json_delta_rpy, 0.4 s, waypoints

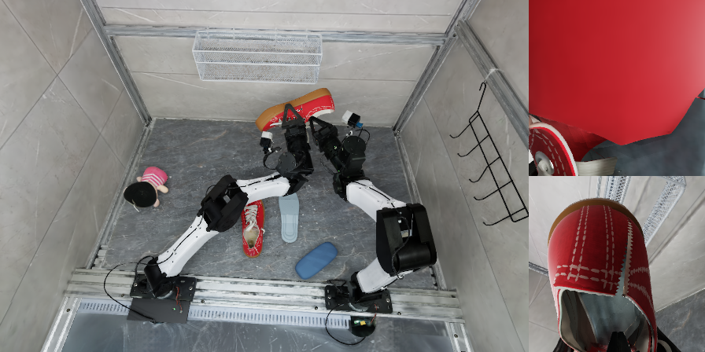R 457 -141 319, 84 52 15, 31 -23 -92, 0. L 483 -70 320, 89 26 38, -43 16 89, 86. Camera -174 -27 938, 56 3 -83, 6 -100 0

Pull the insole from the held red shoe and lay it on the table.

{"right": {"position": {"x": 10.7, "y": -11.4, "z": 10.0}, "rotation": {"roll": 2.6, "pitch": -9.1, "yaw": 0.6}}, "left": {"position": {"x": -0.4, "y": 0.4, "z": 2.1}, "rotation": {"roll": -0.3, "pitch": 0.2, "yaw": 0.4}, "grip": 0.48}}
